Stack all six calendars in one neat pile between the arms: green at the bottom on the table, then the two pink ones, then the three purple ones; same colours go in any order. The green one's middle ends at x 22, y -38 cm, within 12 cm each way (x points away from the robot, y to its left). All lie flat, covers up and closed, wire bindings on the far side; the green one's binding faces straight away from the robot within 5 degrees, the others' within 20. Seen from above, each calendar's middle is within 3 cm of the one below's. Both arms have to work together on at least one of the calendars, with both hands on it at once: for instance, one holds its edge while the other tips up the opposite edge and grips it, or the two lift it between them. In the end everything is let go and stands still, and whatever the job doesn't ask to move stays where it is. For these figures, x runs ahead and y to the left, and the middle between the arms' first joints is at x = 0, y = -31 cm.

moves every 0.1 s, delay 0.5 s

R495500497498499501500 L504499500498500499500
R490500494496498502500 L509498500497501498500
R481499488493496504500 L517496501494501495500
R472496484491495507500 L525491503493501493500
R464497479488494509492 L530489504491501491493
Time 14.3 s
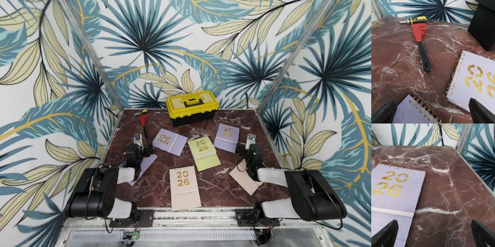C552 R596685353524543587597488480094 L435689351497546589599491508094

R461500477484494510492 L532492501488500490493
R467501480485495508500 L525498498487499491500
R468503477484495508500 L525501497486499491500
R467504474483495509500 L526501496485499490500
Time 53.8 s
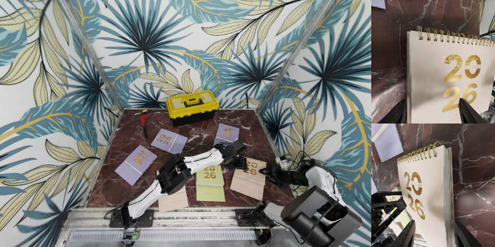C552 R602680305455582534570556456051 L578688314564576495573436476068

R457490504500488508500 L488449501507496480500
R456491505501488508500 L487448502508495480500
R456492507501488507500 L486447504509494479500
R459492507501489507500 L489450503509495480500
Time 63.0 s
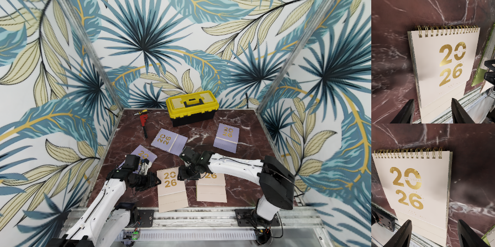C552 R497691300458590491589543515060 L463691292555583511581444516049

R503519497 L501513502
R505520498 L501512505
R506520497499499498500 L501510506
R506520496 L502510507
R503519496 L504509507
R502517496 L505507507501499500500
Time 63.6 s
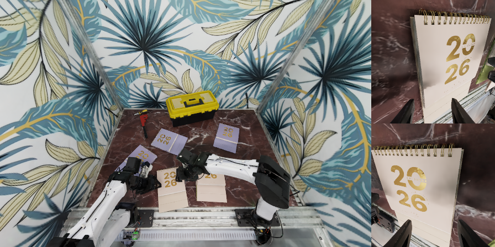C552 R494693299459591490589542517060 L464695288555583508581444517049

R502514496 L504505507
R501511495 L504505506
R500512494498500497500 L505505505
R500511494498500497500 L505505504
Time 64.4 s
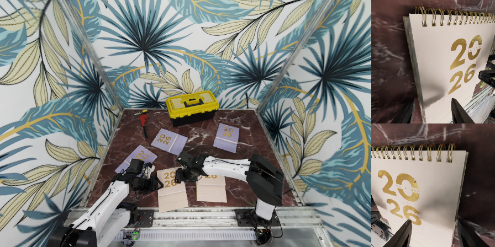C552 R493699299459590490589543518060 L467699290557582509581442514049

R501511495498499498500 L501503503
R501510495 L501503503
R501511495 L501504503
R501511495 L501504503
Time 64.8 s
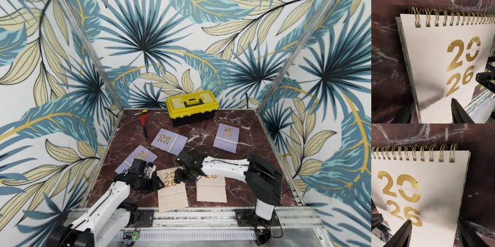C552 R493699299460591491589541518060 L468699290556583509581444515049

R501510495 L501503503
R494506495498498502500 L504500505502501498500
R488502496499498505500 L507497507503501496500
R482497496499497508500 L510494509505502494500
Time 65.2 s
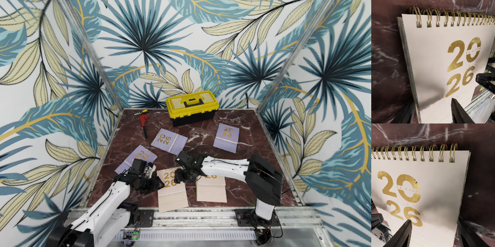C552 R493699299460591491590541518060 L468699290555583509581444516049

R475492496499496512500 L513491510506503491500
R472489496500496513500 L514488511506503490500
R469485496500495515500 L516485512507503489500
R468479498500495515500 L517479515508503489500
R467473499501495516500 L517474517509503489500
R468457500502495518500 L519463516509504489500
R468441501503496519500 L521452516509504489500
R479427502502497519500 L530438518509505489500
R478429502503497520500 L528447518508504489500
R486422502502498522500 L534444518507505489500
R492429502502499522500 L540450518506505489500
R502434503501500522500 L548450520506506489500
R502441503502500522500 L548456521506505489500
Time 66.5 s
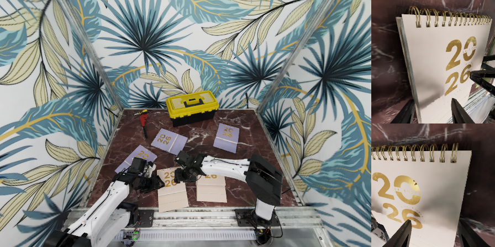C552 R493699299462592490590540517060 L468696290556583509581444515049

R505451501502499522500 L551461523506505488500
R510460499501498521500 L555462526507504488500
R511467498500498520500 L556463529509504487500
R514471499500499519500 L559465532511504486500
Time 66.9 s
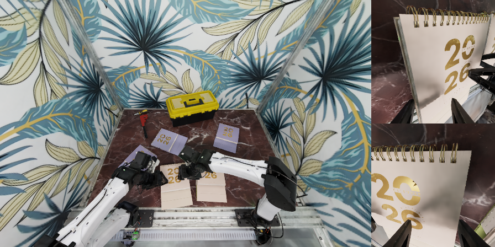C552 R498688300462592492591539515061 L473684292556582508582443511049

R517474499500499518500 L561467534512504486500
R516477498500498517500 L560469534512504486500
R518479498500497517500 L562470534513503486500
R520482497500496516500 L564471534513503486500
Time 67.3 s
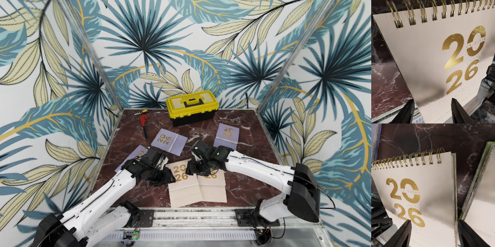C552 R509677303455589498589545508061 L485679292556583498583444507049

R520485495499495516500 L562472533513502486500
R522489494499495515500 L564474533512502485500
R523493492499495514500 L564477533512502485500
R521495491499494513500 L562478531512502485500
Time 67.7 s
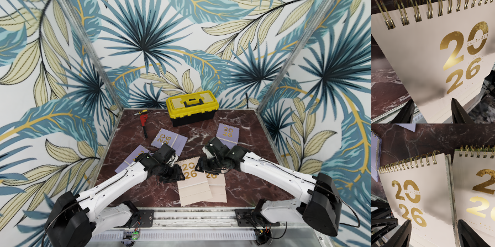C552 R521674306451587503587549502061 L496678295556583493583444504049

R521501490499494513500 L562484530512501486500
R520507490499494513500 L560489529511501486500
R513507488498494512500 L554488528511501486500
R504508489499493512500 L544491526511500487500
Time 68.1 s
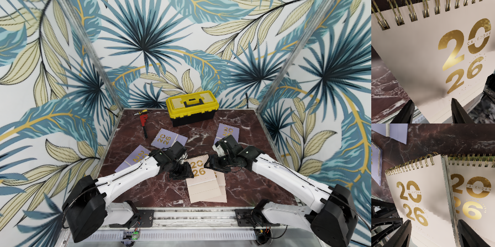C552 R533674310447585507585553498061 L507679298555583491583444500049

R495507490500492512500 L535493522510499487500
R494510489498489509500 L526495519509493490500
R493510490497487507500 L519497516508489492500
R492508491497486507500 L514498513507487494500
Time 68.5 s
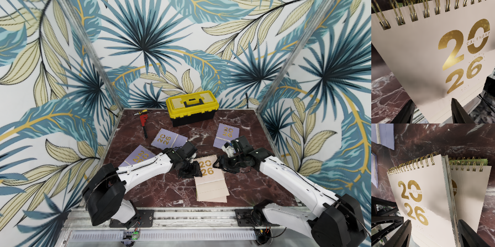C552 R544678311446584507584555494061 L518683300556582489583444497049

R495502492498489506500 L510495513507490496500
R499497494499493505500 L505491513507492497500
R502497494499496503500 L501489513506494498500
R504498493498497502500 L499490511505495499500
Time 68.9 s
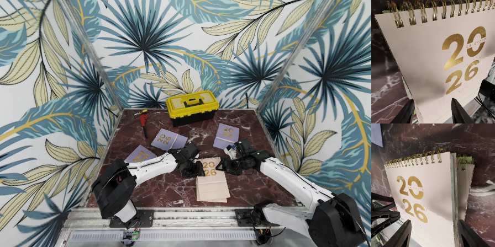C552 R548683310446584506584555495061 L521687302556582490582443497049

R505498493498498501500 L497492510505495500500
R506499493498499500500 L494493508504495501500
R506499494 L493494507503496501500
R505499495 L494495506503496501500
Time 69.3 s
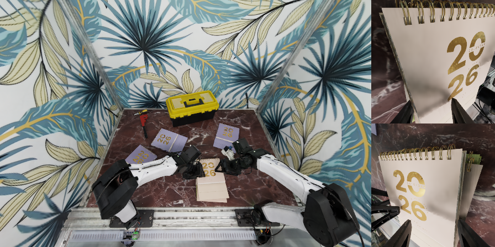C552 R547686309445583498583555502061 L522690302556583496583444503049

R505499495 L497495507503496500500
R503498494 L498495507504496500500
R503498494 L499494508504496500500
R503498495 L499493508504496499500
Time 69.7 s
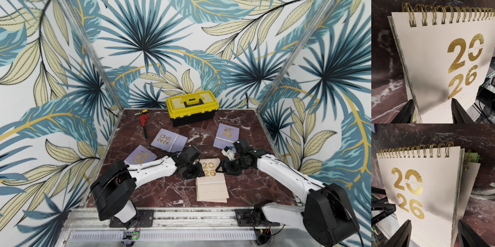C552 R548686308445584497584555503061 L521689303556583497583445503049

R503498495 L500493508504497499500
R502498496 L500493507503497499500
R500498496 L501496506
R499498497 L501498505
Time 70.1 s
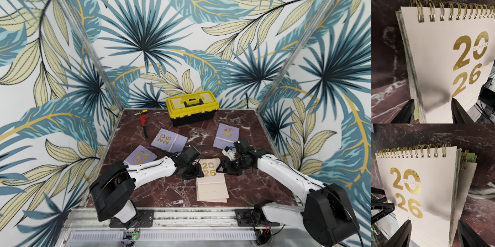C552 R549686308445584497584555503061 L520690302555584497584445503049

R499497498 L502498503
R499498499 L502498503
L502498502
L502498502
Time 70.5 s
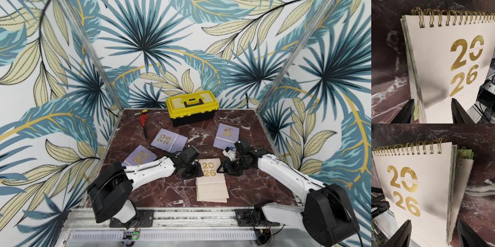C552 R550687307446584496584554502061 L520688303554584500584446504049

L501498501
L501499501
L501499501
hold
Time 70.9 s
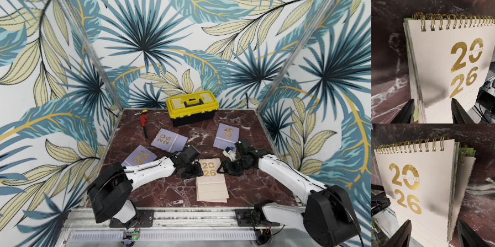C552 R550686307445584496584555503061 L520688304554584501584446505049

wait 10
R505499500 L496497499
R510497501 L491494500501501499500
R512492500 L489490500
R510487498 L487487497
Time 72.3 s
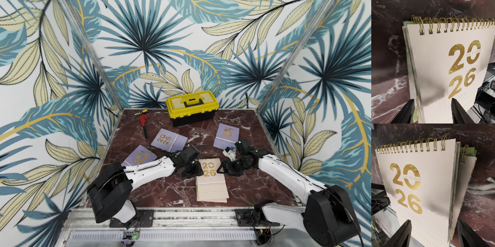C552 R550686307445583496583555502061 L520688304555584502583445505049

R510487508501499500500 L490485498
R511488520503500500500 L494483501498500502500
R516492531503502499500 L500482513498499501500
R518497536502502499500 L503483521498498500500
R517499533502502498500 L503491520497498501500
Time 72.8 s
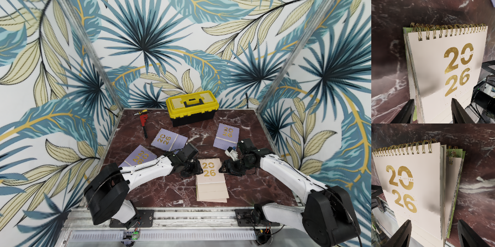C552 R553686307445584496584555500061 L519685306557582504582443504049

R517498534503502498500 L503502521496498503500
R518498536503502498500 L504507521495498503500
R521499539503503498500 L506507525496497502500
R522500540503503497495 L507506527497497501507
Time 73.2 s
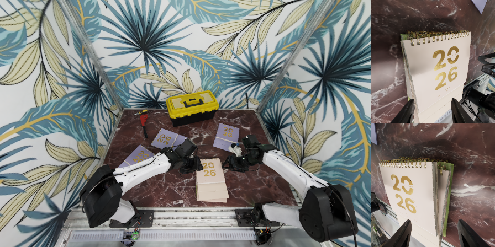C552 R557683314445584500584555499061 L519677310559581506581441504049

R522500540503503497495 L508506528497497501507
R521500540503502497500 L508507528497498501500
R523501541503503496500 L509509529497497500500
R523502540503503496500 L508510528496497500500
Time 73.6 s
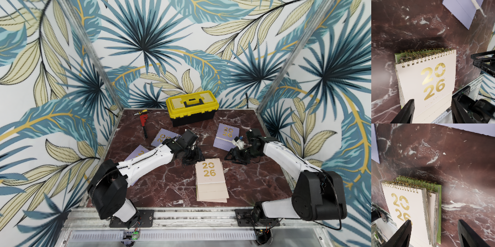C552 R563683325446584505584554496061 L521673319560580508579439506049

R523503539502504496500 L509511527496497500500
R523503539502504496500 L509512529496497500505
R524504540502504496500 L510514529496497500505
R524505539502504496500 L509516528496497500500
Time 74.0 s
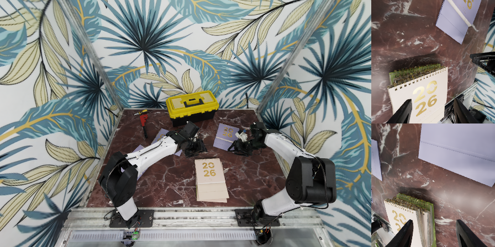C552 R569682338447584511584554493056 L524672330561578511578438509055

R524507539501504496494 L509520528496496501500
R524508539501504497494 L509522527496496500500
R523509539501505497500 L509523528495496500500
R523511538501505497500 L509526528495496500505
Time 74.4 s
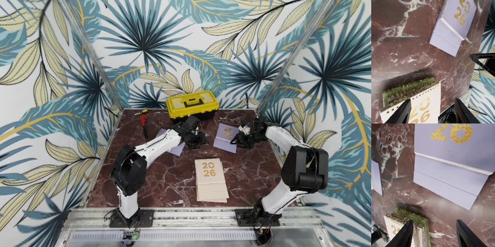C552 R576683351449584516584553491056 L528671342563576514576435511059

R523513538500505496500 L509528529496495500505
R523514538500506497500 L509529526496496500500
R521515534500506497500 L508530522496496500500
R519515527499505497500 L508528520496496499500
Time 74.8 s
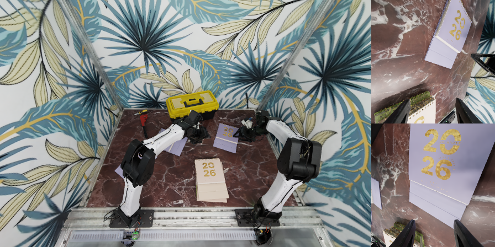C552 R583683364451584522585552488051 L531673352564575516574434513060

R516513523499505497500 L506526516496497499500
R513512520499504498500 L505523514497497499500
R511511515499504498500 L505520510497498500500
R510511513498503498500 L504519508497498500500
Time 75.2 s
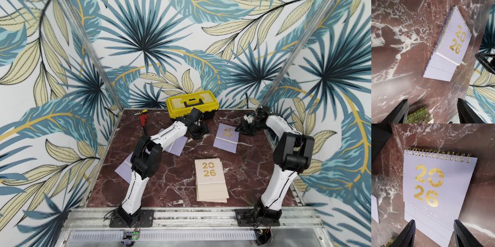C552 R589686377454584527585551486051 L534678362565574518572433516065

R509511511498503498500 L504518506
R508511511498503498500 L502520505497498500500
R507511509498503498500 L502521505497498500500
R508511509498503498500 L502521505497498500500
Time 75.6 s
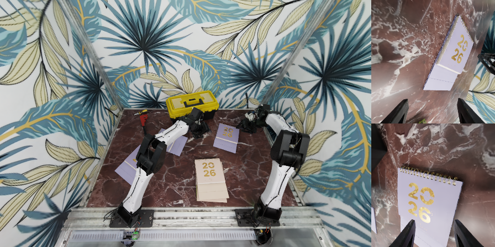C552 R593688384455584530585550484051 L535683368565574519571432519065

R508511509498502498500 L503520505497499500500
R507510507498502498500 L503518504497499500500
R505510504498502499500 L502515502
R504509502497502499500 L501515500497499501500
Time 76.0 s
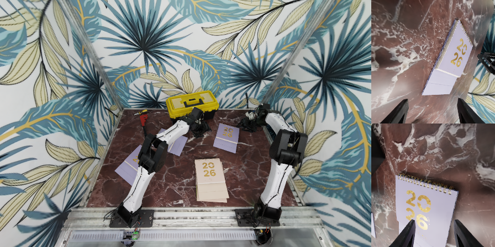C552 R595689387456584531585550483051 L536684370565573520570432519065

R503509502498502499500 L501515500497499501500
R503509502498501499500 L501515500497499501500
R504509502 L501515499497499501500
R504508502 L500515498497499501500
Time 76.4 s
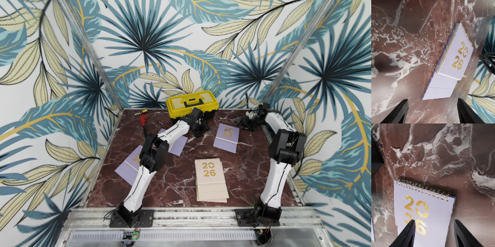C552 R596690389457584532585550483051 L537686372566573520570431520065

R503505501 L500510499
L500505499
L500503499
L500502498
L499502498
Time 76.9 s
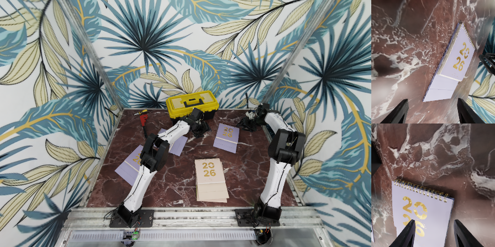C552 R597691390457585531585550482051 L537688372565573520570432521065

L499503498
L499503498
L499502498
hold
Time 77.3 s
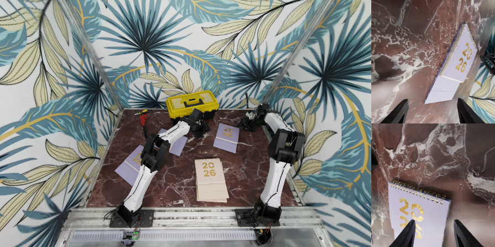C552 R597692390458585531585549481051 L537689372565573520570432522065

hold
L501498500
L501497500
L501497500
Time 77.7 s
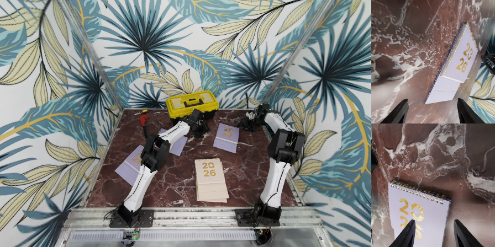C552 R597692390458585531585549481051 L537689372565573519570432522065

L501497500
L501498500
L501497501
L500497501
L500497501
R501511500498500500500 L500498501
R503522501 L501498500
R503526500497500501500 L501498500
R502525499 L501497500
R502519499 L500498501
R501515499500500500500 L500498501
R499517498 L500498501
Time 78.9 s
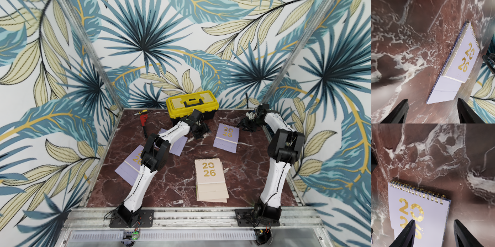C552 R597693390458585530585549481051 L537690372565574519570432522065

R498521497498499500500
R491520499
R486519501498499499500
R474516505499496500500
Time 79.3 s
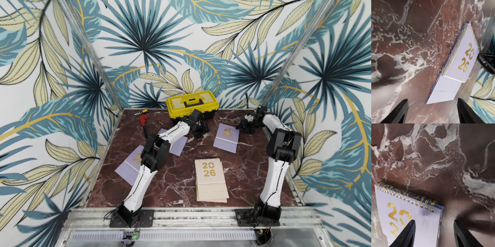C552 R598699390457586528585549479050 L537690372565574519570432522065

R461513508500492501500
R453513505499490501500
R451514502498490501500
R452515496496490501500
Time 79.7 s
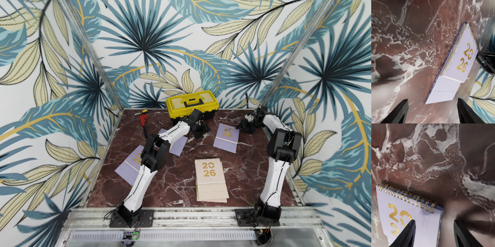C552 R598699390457585529584550479050 L537689372565573519570432522065

R455515493496491501500
R457514489495491501500
R459515485495492501500
R462514482494493501500
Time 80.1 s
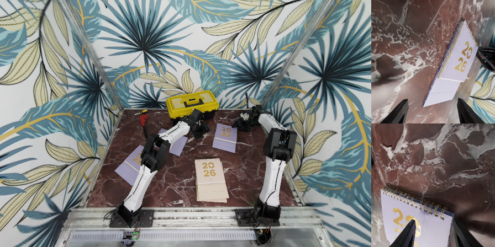C552 R591699393456585530585550484050 L537690372565573519570432522065

R465513480494493501500
R478513482494496500500
R489512485494498498500
R499502490496500498500
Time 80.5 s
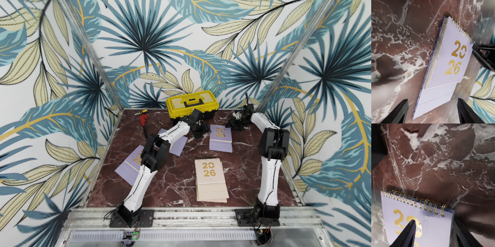C552 R577699394453584526586550494050 L537690372565574519570432522065

R504491494497501498500
R504486488495500500500
R503480483494498502500
R501479476493495505500
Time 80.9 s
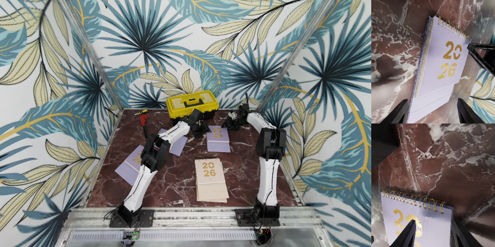C552 R572699393452584525587550498050 L537690372565574519570432522065

R500479471492493507500
R499480474493493508500
R497481476495493508500
R495483479496493508500
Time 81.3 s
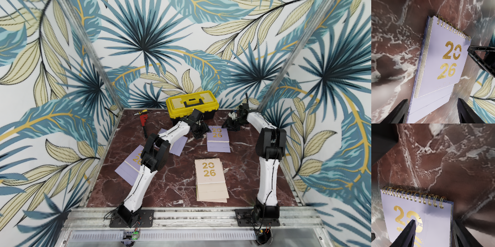C552 R572698391452585521587549496050 L537690372565574519570432522065

R494486480496494507500
R495487482497495507500
R496487486498496506500
R496488487498496506500
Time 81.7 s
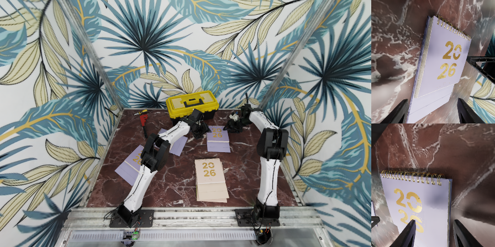C552 R573696385448585511585552494050 L537690372565574519570432522065

R496489486498496506500
R496489486498496506500
R497490487498496505500
R497490490498497504500
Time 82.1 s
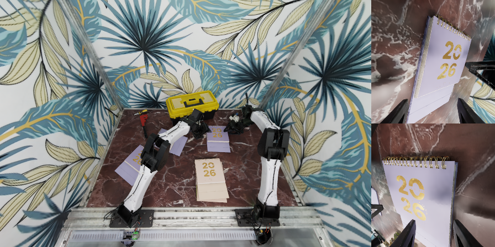C552 R573695381445583506583556495050 L537690372565574519570432522065

R496491492499498504500
R496491495500498503500
R496492497501499503500
R497492497500499503500
